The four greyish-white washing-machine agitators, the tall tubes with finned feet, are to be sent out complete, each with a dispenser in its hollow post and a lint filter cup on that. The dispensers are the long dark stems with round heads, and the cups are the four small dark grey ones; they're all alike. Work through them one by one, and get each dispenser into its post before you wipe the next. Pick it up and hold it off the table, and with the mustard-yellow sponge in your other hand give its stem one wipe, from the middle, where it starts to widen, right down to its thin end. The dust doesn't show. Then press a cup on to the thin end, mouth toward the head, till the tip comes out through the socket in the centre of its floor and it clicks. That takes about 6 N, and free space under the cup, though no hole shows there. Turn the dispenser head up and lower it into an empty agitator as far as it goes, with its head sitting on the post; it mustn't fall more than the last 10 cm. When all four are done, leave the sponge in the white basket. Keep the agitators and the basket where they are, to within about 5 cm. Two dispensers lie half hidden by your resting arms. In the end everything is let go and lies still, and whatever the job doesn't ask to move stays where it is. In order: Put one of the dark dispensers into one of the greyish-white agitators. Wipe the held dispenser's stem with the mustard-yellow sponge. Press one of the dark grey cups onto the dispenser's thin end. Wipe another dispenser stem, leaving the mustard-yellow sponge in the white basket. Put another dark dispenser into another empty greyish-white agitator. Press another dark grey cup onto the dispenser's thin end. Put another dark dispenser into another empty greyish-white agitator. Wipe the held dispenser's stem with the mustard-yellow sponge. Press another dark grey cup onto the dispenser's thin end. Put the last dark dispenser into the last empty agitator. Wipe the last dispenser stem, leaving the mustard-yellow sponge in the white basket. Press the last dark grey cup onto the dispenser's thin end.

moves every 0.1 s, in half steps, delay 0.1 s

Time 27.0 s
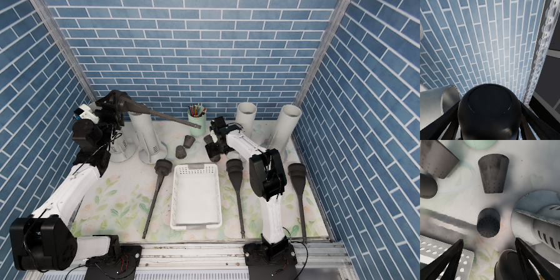C551 R514703396489595529591498541085 L414620390509478597515404477086

R492542516502498500500
R493528512
R494524510
R496524507
R497532503
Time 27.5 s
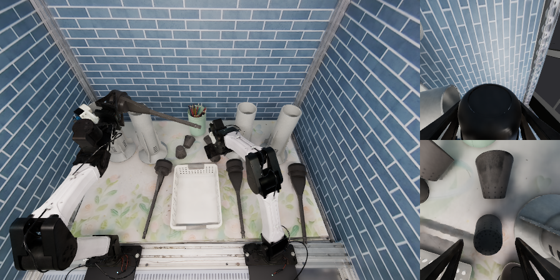C551 R512707399488594531591498541085 L414620390509478597515404477086

R500532498
R500530498
R499526496
R500528498
R499530496
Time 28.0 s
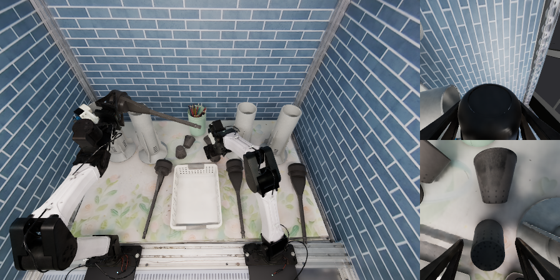C551 R512711401488594531591498541085 L414620390509478597515404477086

R500526494
R500520494
R502514491
R502514491
R503514489
